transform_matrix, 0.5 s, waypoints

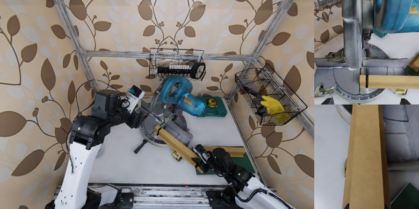R 187 -140 116, 53 57 -63, 73 -68 1, 30. L 269 152 447, 62 -58 -52, -68 -74 1, 66. Camera -92 96 909, 65 -2 -76, -1 -100 2
right matrix: 0.423 0.733 0.532 0.187 0.465 -0.680 0.567 -0.140 0.777 0.008 -0.629 0.116; gripper: 0.030
left matrix: 0.388 -0.678 0.624 0.269 -0.348 -0.735 -0.582 0.152 0.853 0.008 -0.521 0.447; gripper: 0.066

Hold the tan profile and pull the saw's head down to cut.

right matrix: 0.426 0.733 0.530 0.187 0.461 -0.680 0.570 -0.141 0.779 0.002 -0.627 0.120; gripper: 0.010
left matrix: 0.368 -0.677 0.637 0.272 -0.328 -0.736 -0.593 0.147 0.870 0.009 -0.493 0.453; gripper: 0.067
